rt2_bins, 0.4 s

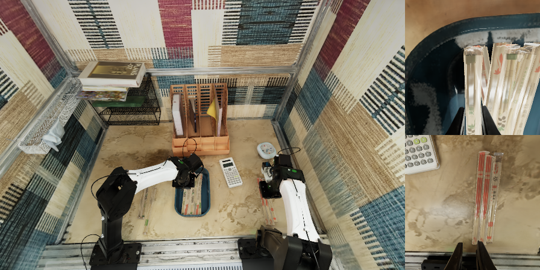R 190 -343 124, 16 2 -99, 3 -100 -2, 19. L 280 25 40, 16 0 -99, -7 -100 -1, 19. Camera -112 -59 915, 63 -1 -77, -3 -100 -1

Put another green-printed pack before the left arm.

0 131 134 128 128 128 129 205 128 128 128 128 128 128 205
